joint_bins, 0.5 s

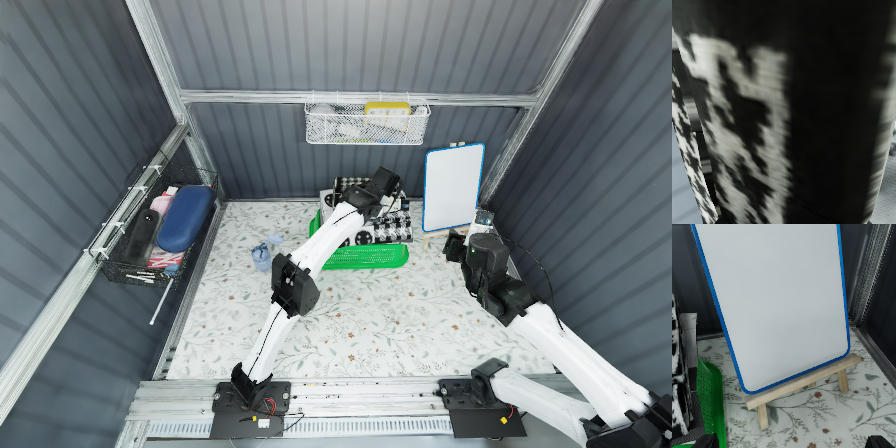R joints 24 54 48 -13 37 11, 324 -269 290, 93 -24 -28, -25 -97 1, 65. L joints -42 133 145 -58 -28 63, 490 -22 249, 76 -5 -65, -65 3 -76, 45. Camera -131 90 864, 65 -1 -76, -1 -100 1

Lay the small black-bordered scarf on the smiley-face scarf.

128 128 128 128 128 128 180 128 126 123 131 128 129 112
